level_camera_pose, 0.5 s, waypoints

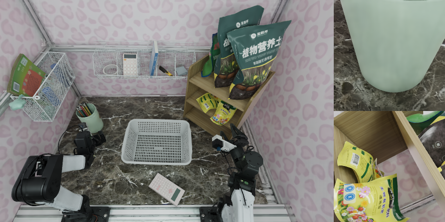R 265 628 406, -19 -5 98, 48 -87 5, 59. L -422 812 494, -29 47 83, 93 -5 36, 94. Camera 883, 0 77 63, 100 0 0
R566657352481495598548413505059 L394703373471547583593495536094

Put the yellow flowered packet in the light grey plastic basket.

R574664347472513595480402508056
